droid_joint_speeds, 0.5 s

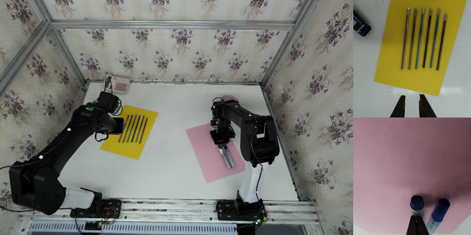R joints 11 116 79 -70 1 -2, 290 -245 28, -26 -6 -96, 23 -97 0, 0. L joints -15 81 67 -56 -4 -13, 304 238 154, 36 0 -93, 0 -100 0, 15. Camera -118 -30 868, 57 0 -82, 1 -100 1

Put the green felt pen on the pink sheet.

[0.01, -0.02, 0.01, -0.02, 0.01, 0.01, 0.74, 0.00, 0.00, 0.00, 0.00, 0.00, 0.00, 0.82]
